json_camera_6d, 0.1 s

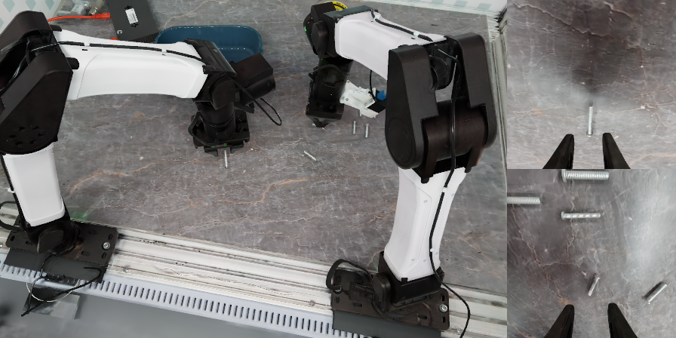R 143 -114 802, 1 43 90, -17 89 -42, 31. L -61 -40 772, 0 43 90, 99 -14 6, 29. Camera 728, -1 -42 -91
{"right": {"position": [0.143, -0.114, 0.802], "rotation": [0.986, 0.145, -0.081, -0.166, 0.893, -0.419], "gripper": 0.031}, "left": {"position": [-0.061, -0.040, 0.772], "rotation": [-0.154, -0.893, 0.423, 0.988, -0.139, 0.065], "gripper": 0.029}}

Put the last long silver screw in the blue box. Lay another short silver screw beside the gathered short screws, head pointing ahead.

{"right": {"position": [0.144, -0.113, 0.805], "rotation": [0.986, 0.143, -0.084, -0.166, 0.893, -0.419], "gripper": 0.032}, "left": {"position": [-0.061, -0.040, 0.772], "rotation": [-0.154, -0.893, 0.423, 0.988, -0.140, 0.065], "gripper": 0.028}}
